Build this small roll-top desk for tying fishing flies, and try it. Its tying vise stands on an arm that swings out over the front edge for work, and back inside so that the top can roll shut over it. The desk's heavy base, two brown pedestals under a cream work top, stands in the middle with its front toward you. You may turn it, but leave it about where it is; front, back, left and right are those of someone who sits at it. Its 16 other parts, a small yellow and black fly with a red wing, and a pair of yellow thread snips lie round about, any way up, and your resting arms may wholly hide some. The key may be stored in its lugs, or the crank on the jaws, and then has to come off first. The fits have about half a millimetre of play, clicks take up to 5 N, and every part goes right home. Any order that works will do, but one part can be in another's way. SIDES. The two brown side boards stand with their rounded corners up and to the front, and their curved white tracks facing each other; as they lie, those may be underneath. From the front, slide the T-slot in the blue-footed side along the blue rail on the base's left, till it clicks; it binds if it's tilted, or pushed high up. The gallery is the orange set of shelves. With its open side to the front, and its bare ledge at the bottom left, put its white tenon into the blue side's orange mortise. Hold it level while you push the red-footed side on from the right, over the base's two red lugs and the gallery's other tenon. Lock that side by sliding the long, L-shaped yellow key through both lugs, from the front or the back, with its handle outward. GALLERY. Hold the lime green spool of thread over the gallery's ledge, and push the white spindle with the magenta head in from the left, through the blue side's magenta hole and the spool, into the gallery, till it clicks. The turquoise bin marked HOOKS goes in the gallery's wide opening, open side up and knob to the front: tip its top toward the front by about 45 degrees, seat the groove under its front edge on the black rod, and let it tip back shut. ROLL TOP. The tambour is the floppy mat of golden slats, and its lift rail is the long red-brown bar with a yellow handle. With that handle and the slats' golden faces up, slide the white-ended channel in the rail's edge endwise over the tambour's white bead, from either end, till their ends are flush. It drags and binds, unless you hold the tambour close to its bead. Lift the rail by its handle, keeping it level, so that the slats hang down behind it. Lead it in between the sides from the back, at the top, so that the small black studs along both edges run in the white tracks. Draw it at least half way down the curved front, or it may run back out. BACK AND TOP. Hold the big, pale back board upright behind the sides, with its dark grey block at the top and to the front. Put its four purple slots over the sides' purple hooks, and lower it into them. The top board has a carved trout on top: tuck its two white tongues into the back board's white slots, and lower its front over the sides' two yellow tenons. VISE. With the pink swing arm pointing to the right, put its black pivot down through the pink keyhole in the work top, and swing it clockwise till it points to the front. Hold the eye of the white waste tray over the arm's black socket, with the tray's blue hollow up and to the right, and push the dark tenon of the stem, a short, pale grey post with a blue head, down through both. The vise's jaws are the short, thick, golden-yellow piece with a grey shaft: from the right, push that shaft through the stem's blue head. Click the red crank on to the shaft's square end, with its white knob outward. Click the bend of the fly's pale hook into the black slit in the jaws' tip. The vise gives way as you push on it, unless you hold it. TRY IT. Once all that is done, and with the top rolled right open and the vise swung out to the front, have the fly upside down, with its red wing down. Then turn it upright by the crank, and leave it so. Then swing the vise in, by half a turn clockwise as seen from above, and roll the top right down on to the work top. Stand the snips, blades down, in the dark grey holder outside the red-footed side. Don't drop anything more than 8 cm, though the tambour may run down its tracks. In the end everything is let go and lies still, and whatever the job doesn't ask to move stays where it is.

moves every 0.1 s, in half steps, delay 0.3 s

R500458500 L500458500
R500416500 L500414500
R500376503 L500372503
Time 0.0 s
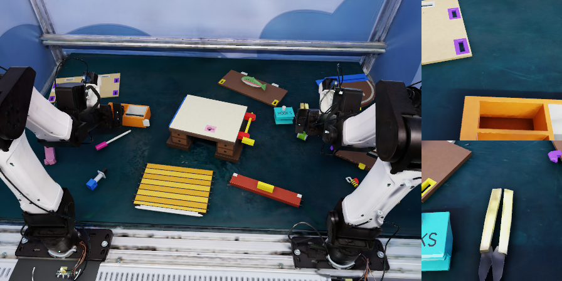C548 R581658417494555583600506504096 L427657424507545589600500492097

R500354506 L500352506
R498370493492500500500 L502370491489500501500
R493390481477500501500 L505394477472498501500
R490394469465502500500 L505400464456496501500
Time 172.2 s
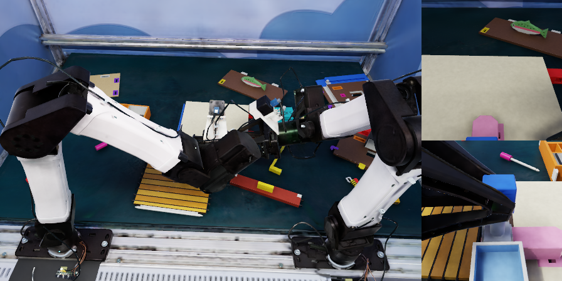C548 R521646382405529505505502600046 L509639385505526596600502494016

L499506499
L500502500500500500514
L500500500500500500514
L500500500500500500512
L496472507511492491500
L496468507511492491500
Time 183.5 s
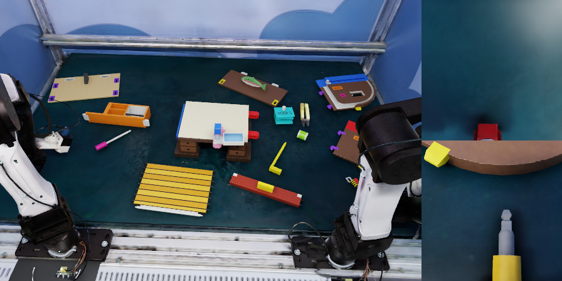C548 R619669356498571570600503500039 L387670368481597486569503427037

R510504501 L498510490
R509502502 L499510489
R507502501 L499510489
R506502503 L499510489
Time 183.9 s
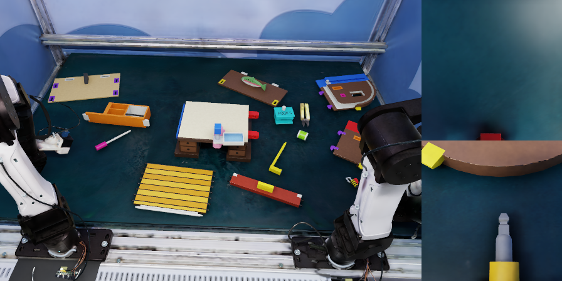C548 R619670357499571570600502499039 L387671368480597486569504427037

L498506493
L500502497
hold
hold
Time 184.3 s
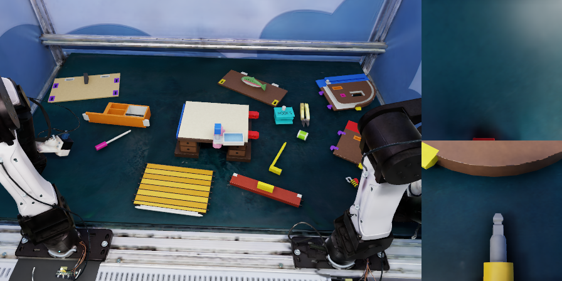C548 R620670357500571570600501498039 L387672367481597486568503427037

R497500500500500500461 L499500499499500501464
R497500500500500500461 L499500499499500501464
R499500499500500500482 L499500499497500500484
R499500499500498500482 L500500500499500501485
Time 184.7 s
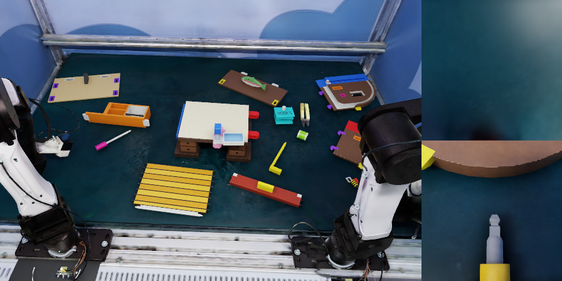C548 R621670357501571570600501498019 L387672367481597486568503427016

R499500499500498500482 L500500500500500500485
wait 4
R499476499
R497452500
R485428502
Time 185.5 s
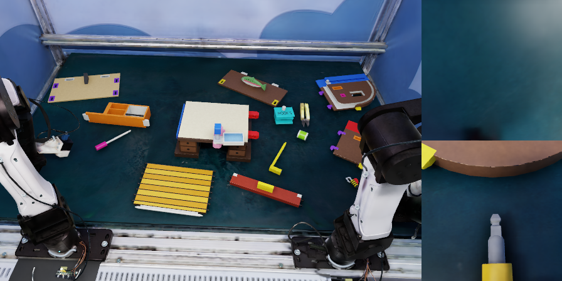C548 R621670357501571570600500498018 L387672367481597485568503427016

R472414504
R470440503
R446440515500494506490 L501476499
R428434529499488510490 L501452499
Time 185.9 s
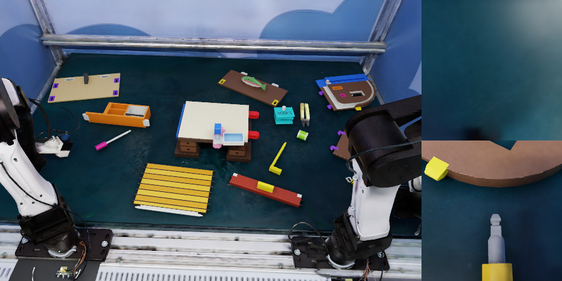C548 R619664357501571570600500499018 L387672367481597485568503427016

R426430546499474507490 L498428493504504498490
R436436556500466506490 L494406495513506501490
R462464539499476510490 L495422493513506501490
R464476540496476510490 L511446515520514496490
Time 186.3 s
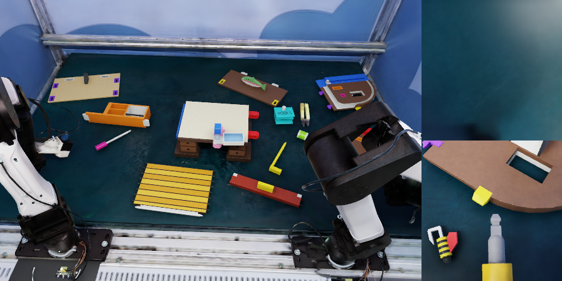C548 R610655360496571570600499507018 L387670366482597484568501427016

R461474549499470504490 L526470540529522491490
R471472544503474500490 L522478541528520493490
R471470544503474500490 L531484561536522492490
R466472547503472500490 L542494576539526492490
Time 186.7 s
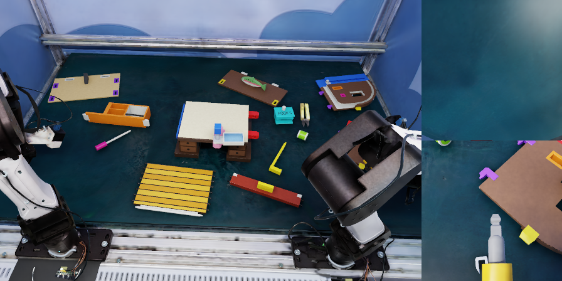C548 R599650369476571566595505529018 L386661366480598491565507424016

R468472544504474498490 L539498567534522493490
R465474544504474498490 L542496576538524491490
R460472545504472498490 L547492583543524491490
R463472544504474498490 L545492576539522492490
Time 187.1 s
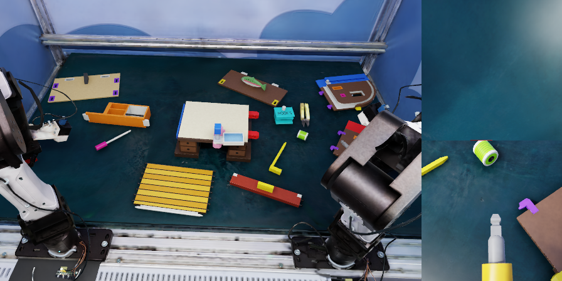C548 R592648374464571560589507545018 L390660373483598504558514420016

R460472545504474498490 L551488581542524492490
R453474543504472498490 L555486585543526491490
R455476540506474497490 L552484579541524491490
R448476539507472498490 L559480581543524488490
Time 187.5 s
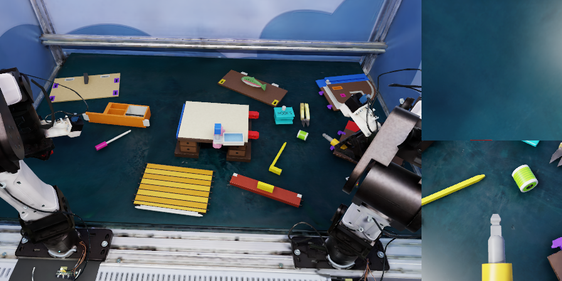C548 R583646379452571551579509561018 L398662381489598519549522416016

R443476540507470498490 L565478583546526488490
R447476538507472498490 L560478573542524489490
R444474535507472498490 L566472573543524488490
R436474532506472500490 L569466576545526486490
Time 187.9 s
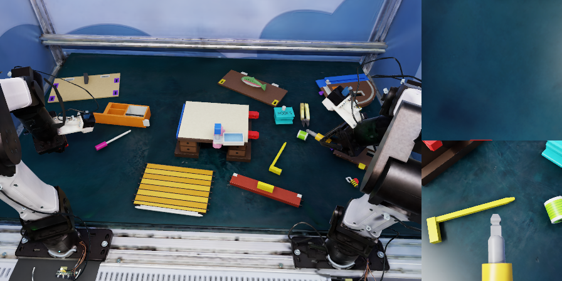C548 R574645382443571542567511573018 L405663389495595531541531414016

R439474529507474501490 L566466570543524485490
R435476525506472500490 L571462567544524484490
R430476521507472501490 L577460564544526484490
R429476519507472501490 L575458560542526484490
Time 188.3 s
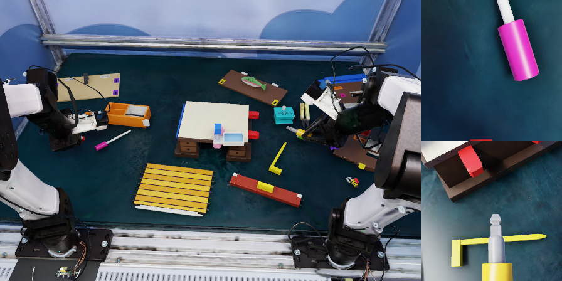C548 R562643385436571529552512585018 L414664396504590543531540414016

R427476512504472501490 L578452557543526482490
R431474511504474501490 L575448554543524482490
R432472509506474503490 L576450547540524482490
R454478507503484503490 L557450541533520484490
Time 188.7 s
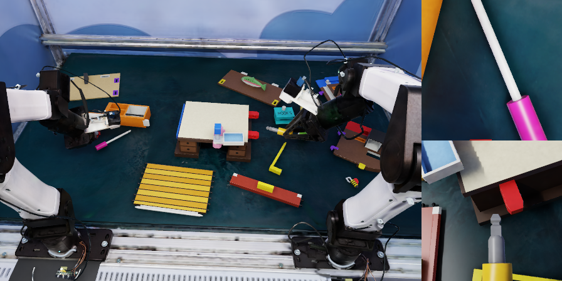C548 R550642385432571516535513593018 L424663402514584553522549416016

R462478503503486503490 L550448537532516486490
R466476502503488503490 L547450532529516486490
R465474500503486503490 L551454527529516486490
R469476502503488503490 L546456523526514486490
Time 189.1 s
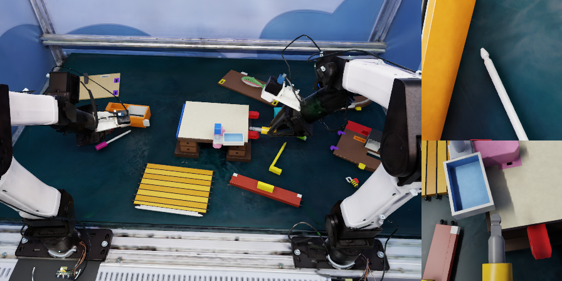C548 R541641385430571506521513597018 L433661406524577559517557419016

R475478501503490503490 L539456522525512487490
R477480501503492503490 L535454524524512489490
R477478501504492504490 L534456522524512489490
R478478504504492504490 L535458521524512489490
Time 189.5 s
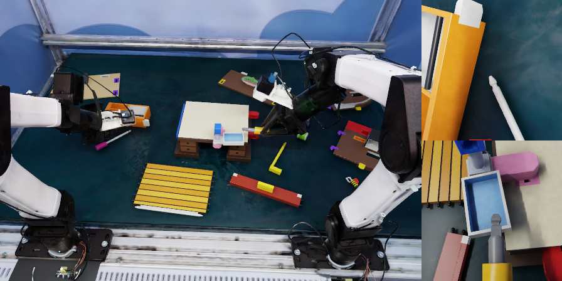C548 R536639383430571500514514598018 L438660407530573562513561422017

R478478504504492504490 L535458518522512488490
R482480505504494504490 L531460517521510489490
R486482506504496504490 L525460517519508491490
R490482508504498504490 L521462516517506491490
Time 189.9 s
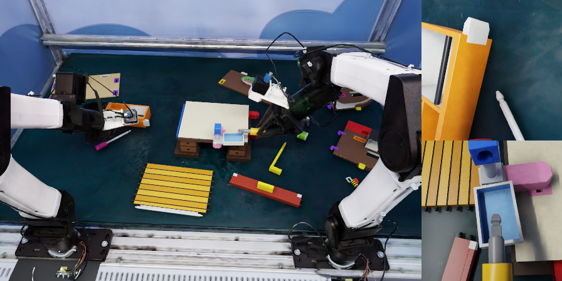C548 R534639382430571497511515598018 L440659408533570563512563424017

R491482510506498505490 L519464515517506491490
R491482510507498504490 L519464515515506492490
R491482510507498504490 L519464515515504492490
R492486509504498504490 L515468513512504492490
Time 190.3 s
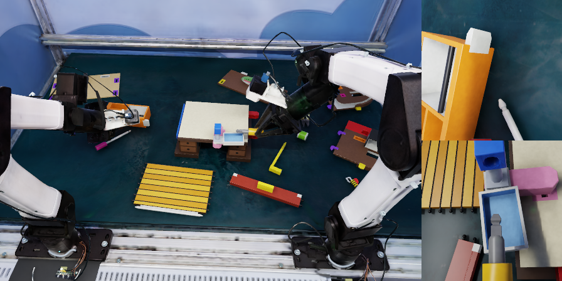C548 R533639381430571496509515598018 L441659408534569564511565425017

R495490506 L509476511511502494490
R496494502 L503486506506500497490
R497498500 L500494503
hold
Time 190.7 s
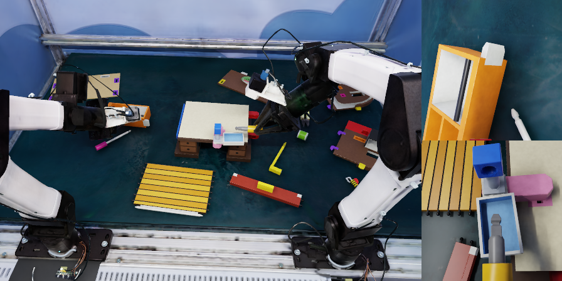C548 R532637383430571497509513599018 L443655409537565567511568428017

hold
hold
hold
hold
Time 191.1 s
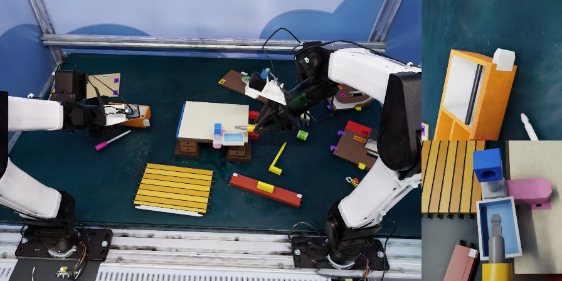C548 R532636383429570496508513599018 L444654410538563568512569429017

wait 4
R496498499500498500490 L528494499508512497490
R493496496500496500490 L558484498517522493490
R493496496 L559484500518524492490
R489500498 L569474498524528489490
R487506499 L575466498528530487490
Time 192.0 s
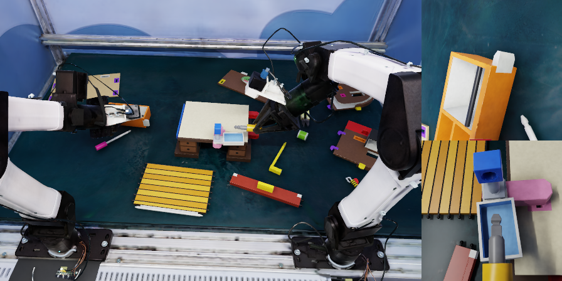C548 R531636383429570496508513599018 L446654410540562568511570430017

R489508501 L566470495524526489490
R480510501 L570464491526530486490
R473510500 L573460488529532486490
R474510498 L563468487525528487490
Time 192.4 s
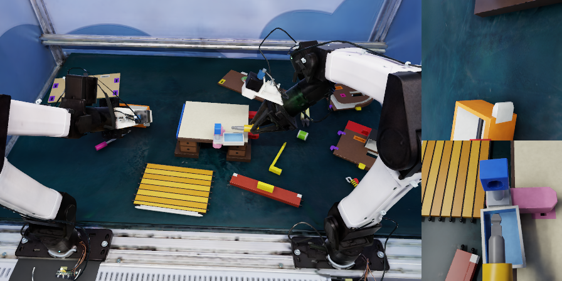C548 R529636382429570495505512599018 L456651408551554567505576435017

R489512501496504499490 L568464481525530487490
R501514501494506497490 L570464477528532487490
R504514498496506496490 L561470477524528489490
R506512497496506496490 L562470470525530487490
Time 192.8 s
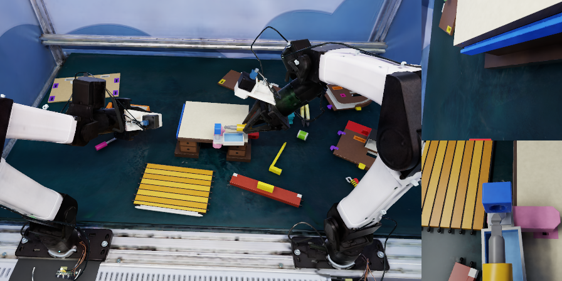C548 R525636382428569495503511599018 L467647406564543564501583444017

R506512497496504496490 L563468466528532487490
R506510497496504496490 L554474470524528489490
R504508498 L555472466526530489490
R504506498 L557466460529534489490
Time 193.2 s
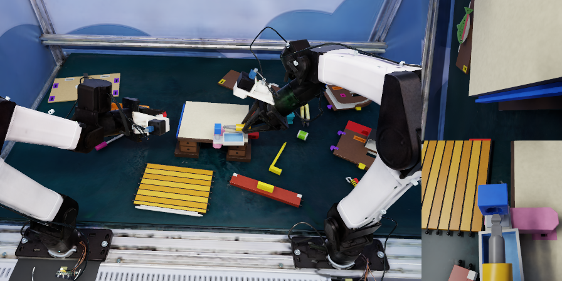C548 R525637383428569495504512599018 L478642400576531557498589455017

R503504500 L548474465525528490490
L550474459526530489490
L552474455531534487490
L557478446533540487490
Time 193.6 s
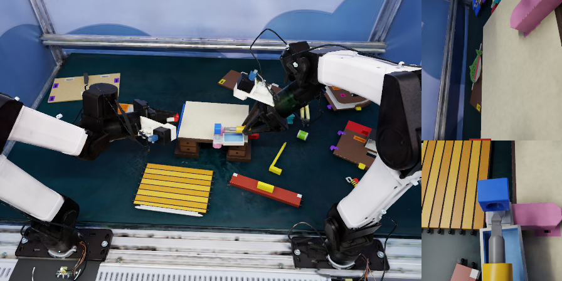C548 R525638382428570495506513599018 L485639395584522549497593463017

L552478445536540484490
L535478461531530487490
L524484473526524489490
L519486482526520489490
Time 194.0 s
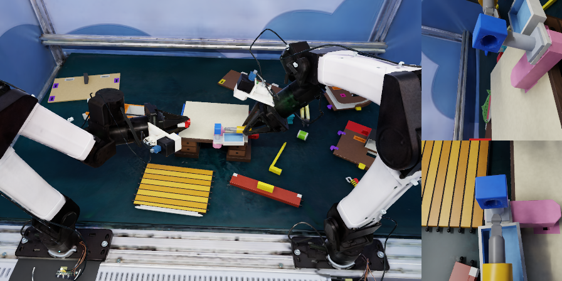C548 R525638383429570495506513599018 L494637388593513535497596473017

L514498491521518492490
L507504498518514495490
L503500506515510495490
L502500513515506495490
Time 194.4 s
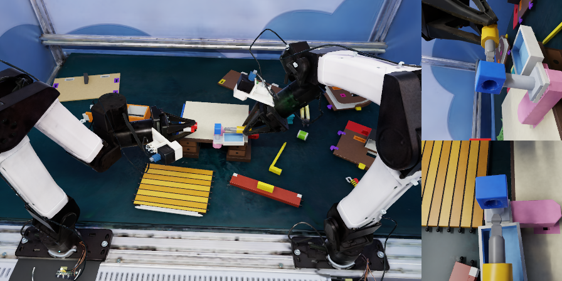C548 R525638383429570495506513599018 L498636383597505525499598482017

L507496517512504495490
L513492515511500497490
L518490510510500498490
L519494509507498498490
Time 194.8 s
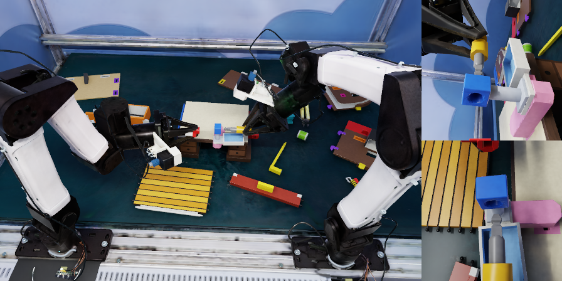C548 R525638382429570495506513599018 L499638382598503519500599486017

L522498509506498500490
L522500512
L516500515506496500490
L511502515504494501490
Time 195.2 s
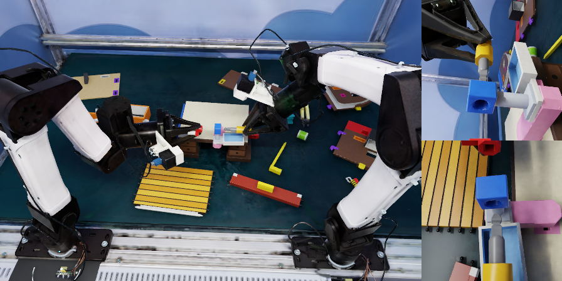C548 R525638382429570495506513599018 L501637382599501517501599488017

L505506515503494500490
L504504514
L504504514
L504502514
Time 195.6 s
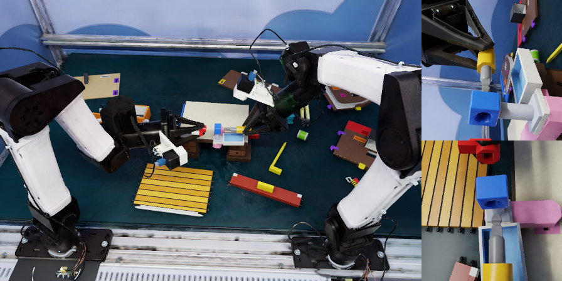C548 R525638382429570495506513599018 L503636382599501517501599489017

L503500511
L502498507
hold
hold
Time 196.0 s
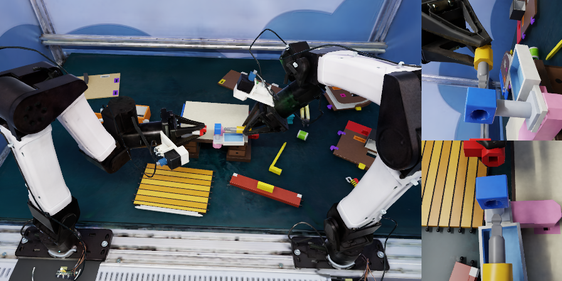C548 R525638382429570495506513599018 L503637383598501518501599489017

hold
hold
R496498499
R493496499
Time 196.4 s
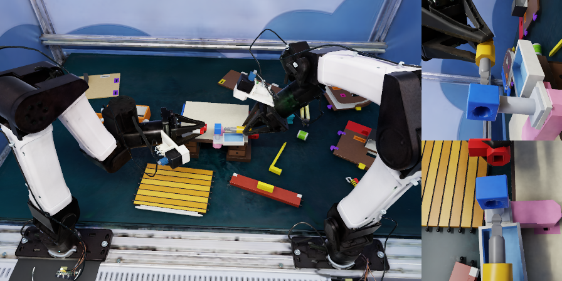C548 R525638382429570495506513599018 L503637384598500519502599490017

R494496497
hold
hold
hold
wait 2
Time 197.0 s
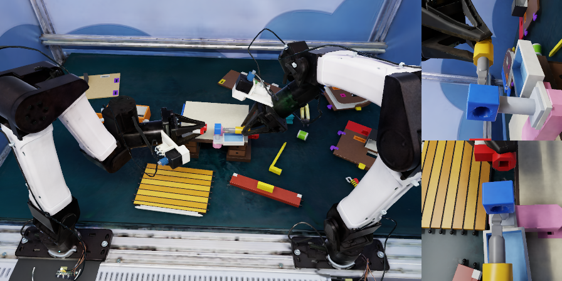C548 R524637382429570495505513599018 L503637384598500519502600490017

R499500504
R497500503
R494500503
R492500503
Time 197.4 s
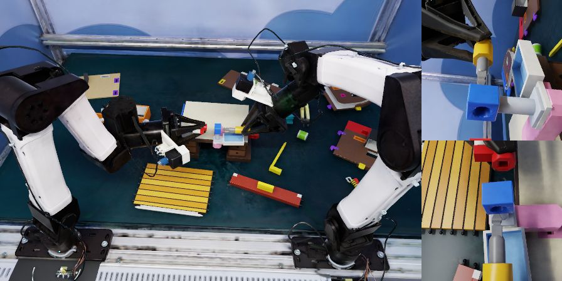C548 R524637382429570495506514599018 L503637384598500519502600490017

R492500503
R492502506
R492502506
R492502506
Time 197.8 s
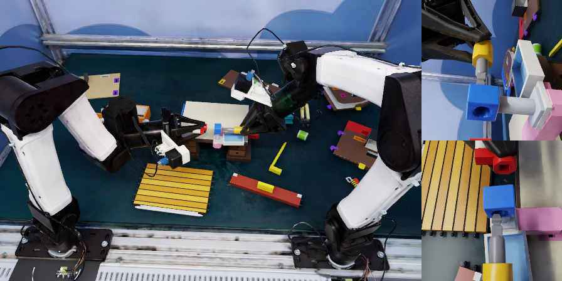C548 R524637382429570494506514599018 L503637384598500519502600490017

R492502506
R492502506
R493502507
R492502506
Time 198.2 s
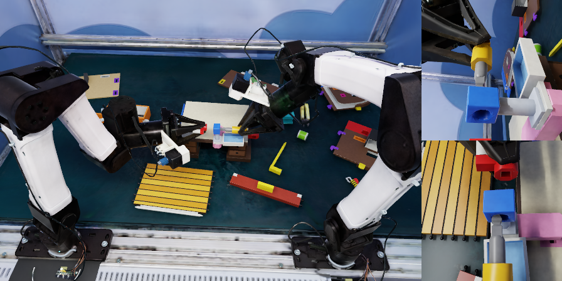C548 R522637381429570494506514599018 L503637384598500519502600490017

R490502508
R490502508
R492502506
R495502506
